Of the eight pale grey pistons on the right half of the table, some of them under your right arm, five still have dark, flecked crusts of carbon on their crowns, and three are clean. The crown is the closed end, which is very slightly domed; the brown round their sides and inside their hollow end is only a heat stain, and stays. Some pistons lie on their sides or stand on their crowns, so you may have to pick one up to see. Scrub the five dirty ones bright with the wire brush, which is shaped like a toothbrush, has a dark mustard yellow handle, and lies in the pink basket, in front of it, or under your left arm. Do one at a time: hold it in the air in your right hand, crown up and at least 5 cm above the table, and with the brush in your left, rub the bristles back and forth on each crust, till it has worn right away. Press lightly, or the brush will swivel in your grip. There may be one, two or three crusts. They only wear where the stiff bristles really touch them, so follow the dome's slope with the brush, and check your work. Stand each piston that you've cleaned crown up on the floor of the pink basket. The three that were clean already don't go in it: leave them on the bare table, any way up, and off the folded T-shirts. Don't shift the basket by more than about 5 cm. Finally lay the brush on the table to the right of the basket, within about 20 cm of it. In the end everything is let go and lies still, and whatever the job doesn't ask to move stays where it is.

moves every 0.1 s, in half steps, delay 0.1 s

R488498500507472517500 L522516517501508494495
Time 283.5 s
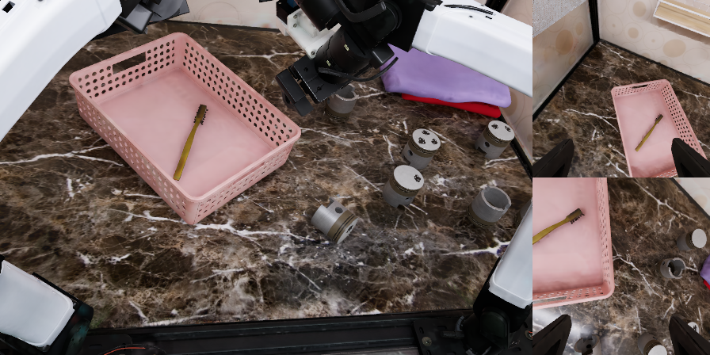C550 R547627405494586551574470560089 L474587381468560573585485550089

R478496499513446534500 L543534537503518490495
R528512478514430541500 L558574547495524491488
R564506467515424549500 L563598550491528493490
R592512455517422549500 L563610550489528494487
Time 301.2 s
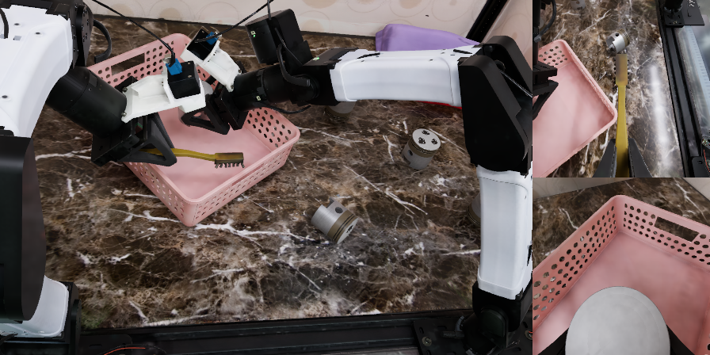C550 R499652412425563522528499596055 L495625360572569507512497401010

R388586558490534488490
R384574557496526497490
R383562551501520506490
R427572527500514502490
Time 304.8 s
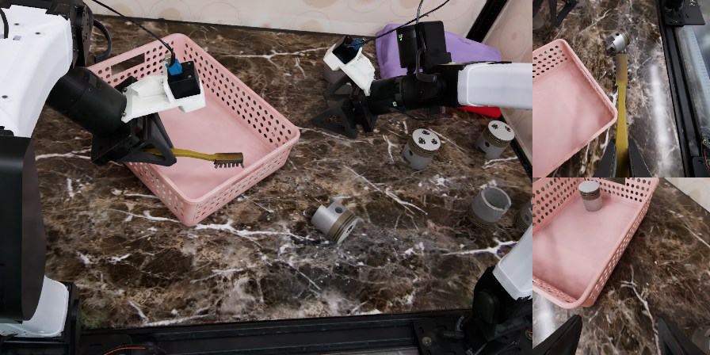C550 R561649418427562529536499593069 L495625360572569507512498401010

R647500451497476508500
R645494453497476508500
R639488460499478510500
R638492472500478512500
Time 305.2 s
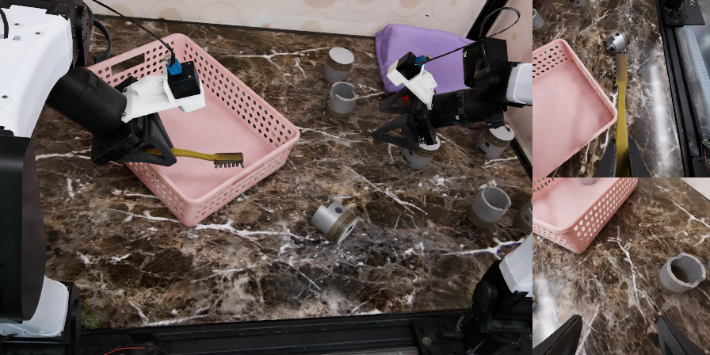C550 R588652418427563527534498594069 L495625360572569507512498401010

R637500474500480512500
R634518482496490516517
R633528490493498517517
R577514483493498517510
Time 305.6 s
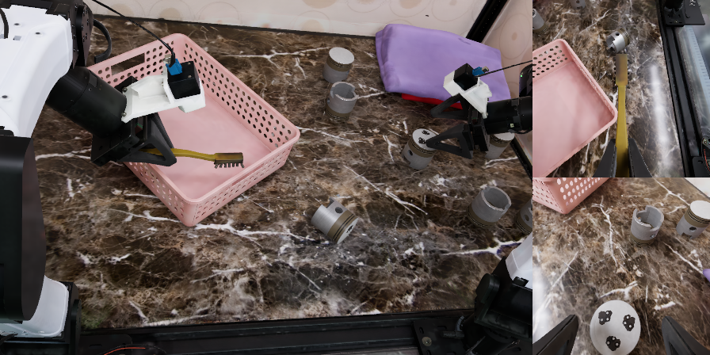C550 R616656422428563528533495594080 L495625360572569507512498401010

R524494475495496517500
R482472469495494517500
R473466476496494516500
R477468478494496515500
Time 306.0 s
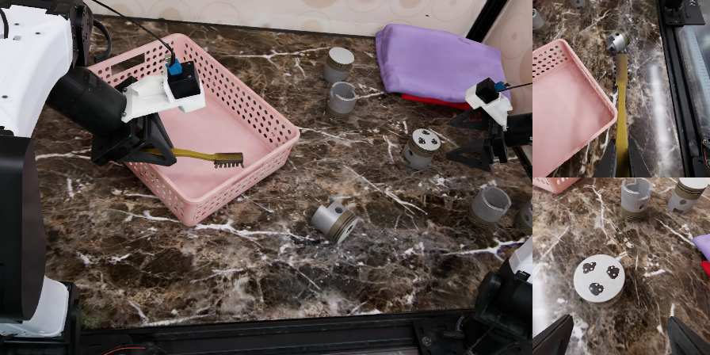C550 R626661422428563529533496594085 L495625360572569507512498401010

R479468479494498515500
R483470481494500513500
R486474486494500511500
R490480488497500508500
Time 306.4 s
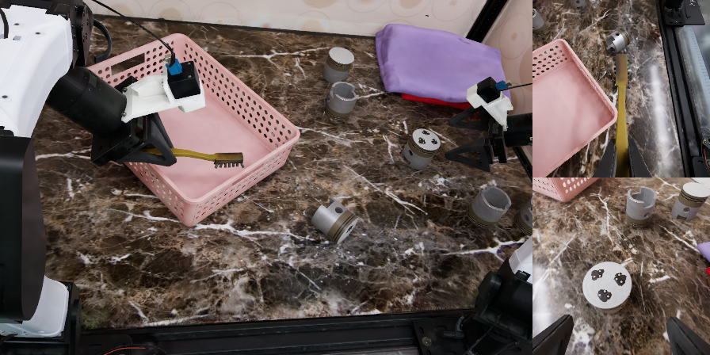C550 R624659420424560527532498595085 L495625360572569507512498401010

R495484491
R499490496
R500496498
hold
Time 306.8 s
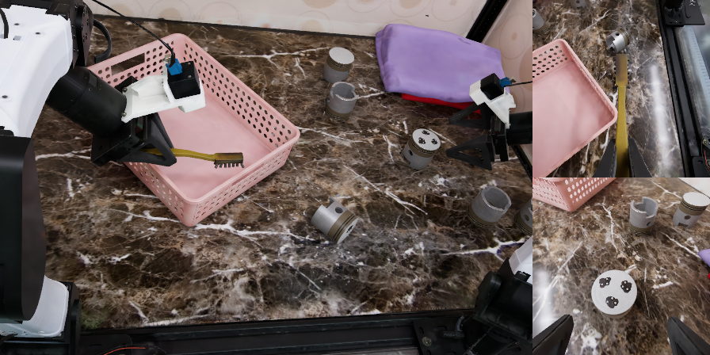C550 R622657419423558526532500595085 L495625360572569507512498401010

R502504500
R502504500
R502504500
R502504500
R502504500
R502504500
R502504500
R502504500
R497516520505504497500
R488530539511508494500
R459550528507506497500
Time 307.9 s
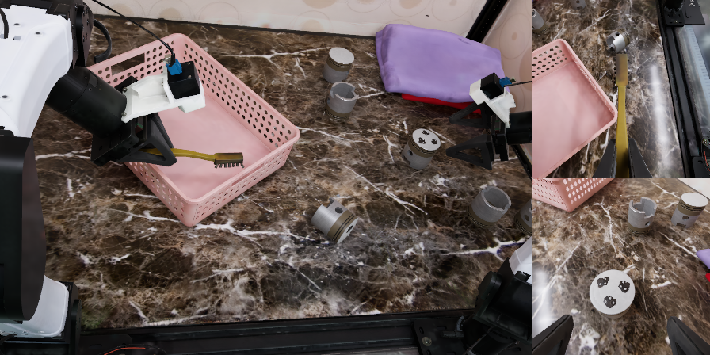C550 R623657420423558528533498594085 L495625360572569507512498401010

R433562512502500500500
R441558503498498500500
R459550504500498500500
R483538506500502500500
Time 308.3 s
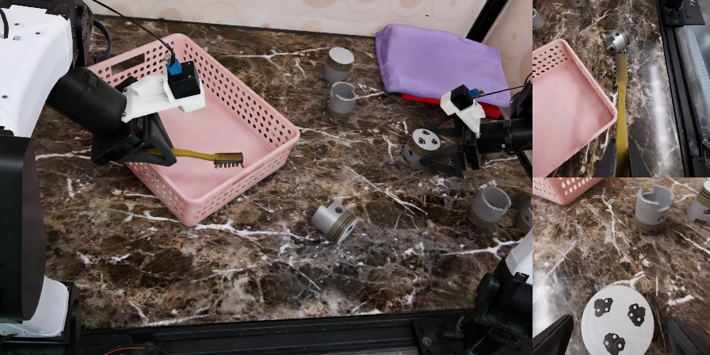C550 R613666420423558526531499595085 L495625360572569507512498401010

R494538501498502502500
R496532497495502503483
R494528497493500503483
R493528495491500503491
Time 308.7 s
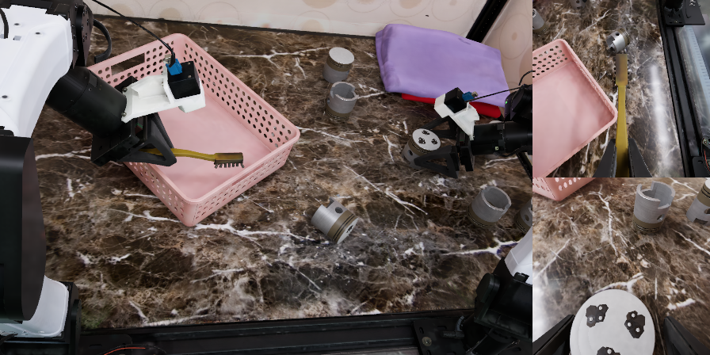C550 R612668422424558528532496595074 L495625360572569507512498401010

R493526493491500503500
R493524493491500503500
R493524493493500503500
R495522493493500503500
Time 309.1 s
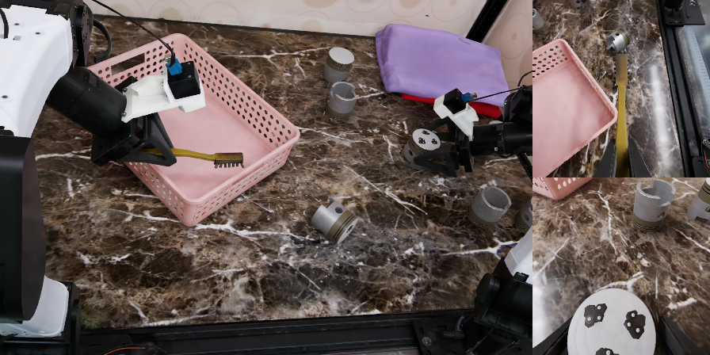C550 R612669421424558528532498595069 L495625360572569507512498401010

R495514495
R498504498
hold
R500498500500500500460
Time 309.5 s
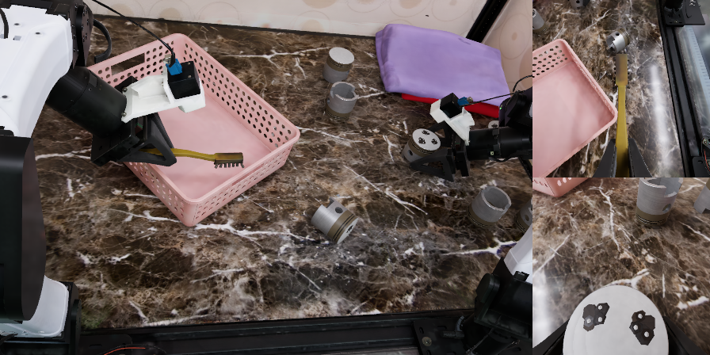C550 R612671421423558526532500595069 L495625360572569507512498401010

R500498500500500500460
R500500500500500500460
R500498500500500500460
R492472487494498501460
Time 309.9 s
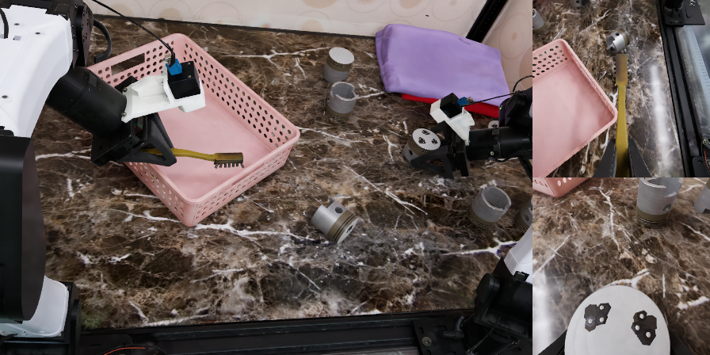C550 R612671421423558526532500595055 L495625360572569507512498401010

R484444475489494504490
R460414472494490501490
R443384477506488499490
R416386467513486496490
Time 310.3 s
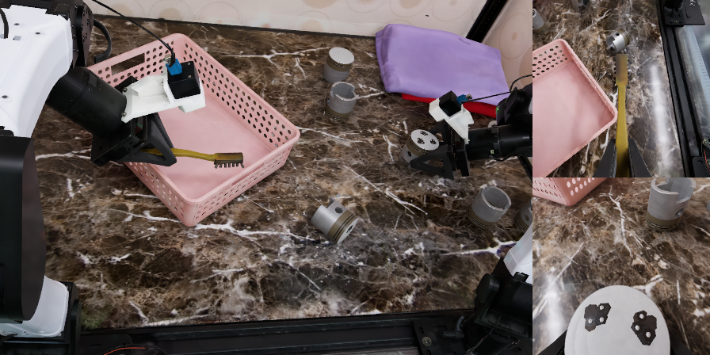C550 R608667417421558521529506595055 L495625360572569507512498401010

R399410446509488497490
R388444424500488500490
R386462426498490500490
R389464435502492498490
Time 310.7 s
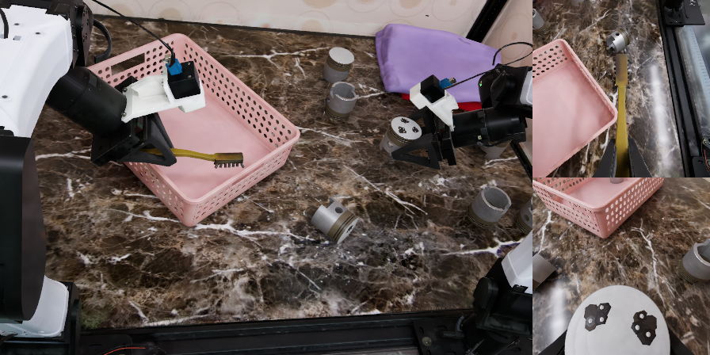C550 R590655407420558513519504598055 L495625360572569507512498401010

R389460443507494497490
R389458447509496495490
R388460449510496498490
R388460451510496498490
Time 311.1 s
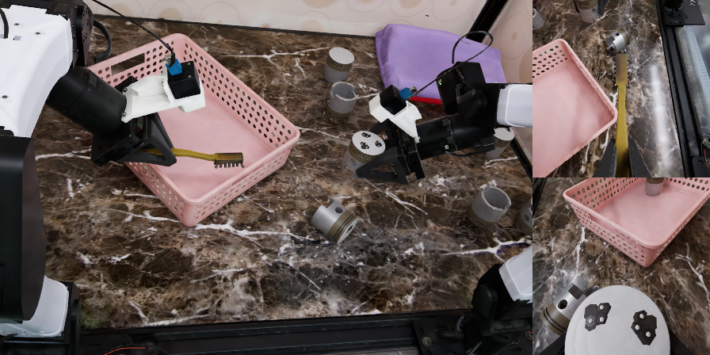C550 R569652391419559502508506600055 L495625360572569507512498401010

R388462451512498500490
R386460452512498502490
R384458452514498502490
R381454446515490506490
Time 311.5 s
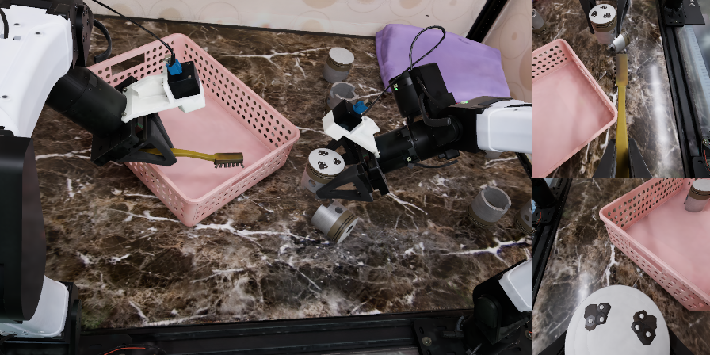C550 R550649376421561492496508600055 L495625360572569507512498401010

R380452437515484508490
R415452473517492511490
R448456512517502511490
R474460539517510511490
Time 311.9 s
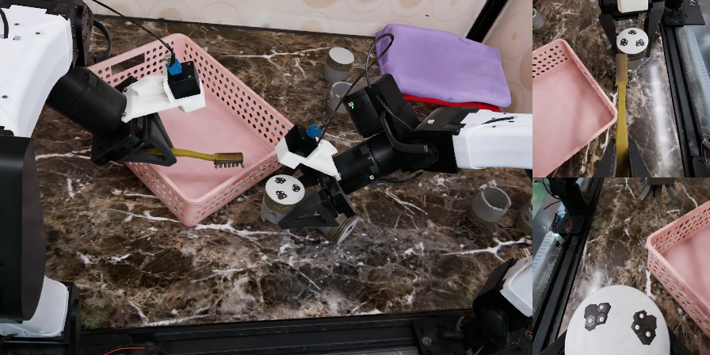C550 R535648361424562481483508598055 L495625360572569507512498401010

R480464541517510511490
R480462539517508511490
R480462537516508513490
R483466532514506512490
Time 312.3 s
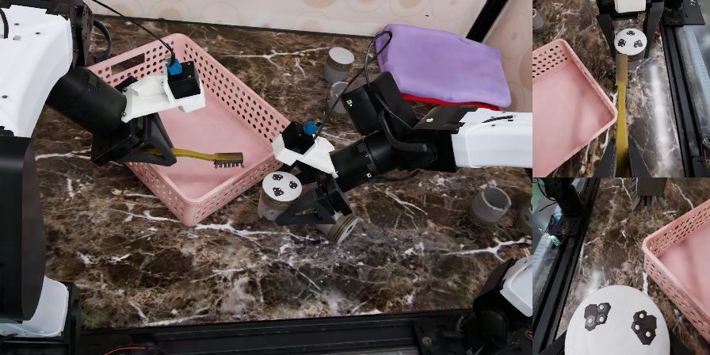C550 R534647363423562484485507599055 L495625360572569507512498401010

R490478523511504508490
R496488512505502505490
R497490504
R500494500
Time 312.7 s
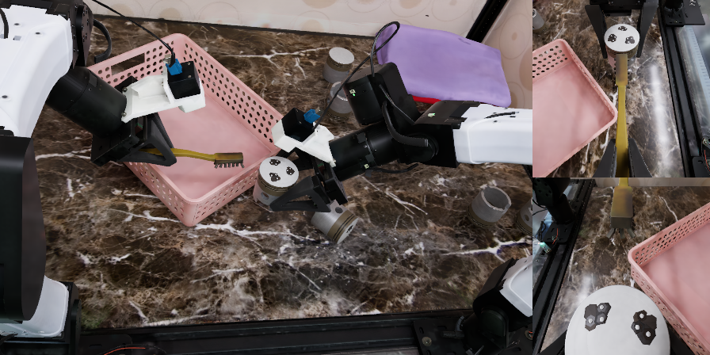C550 R532644366420559489487501599055 L495625360572569507512498401010

R500496498
R500496498
hold
hold
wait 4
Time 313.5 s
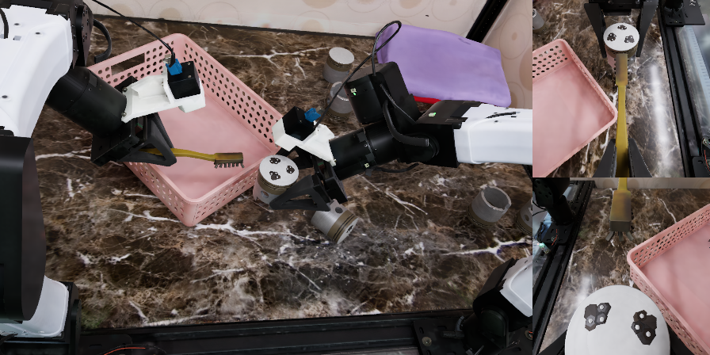C550 R532643366420559489487501599055 L495625360572569507512498401010

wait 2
L504484517496486501491
L505468533490472502491
L536464540490472502491
L567472536492480501491
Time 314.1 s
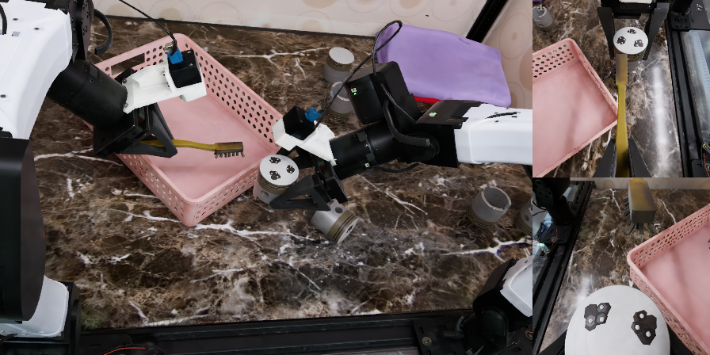C550 R532643366420559489487501599055 L496622363571569511519497402010

L579498524490488500491
L573514523492490501491
L551532514492492501491
L536548499490496502491
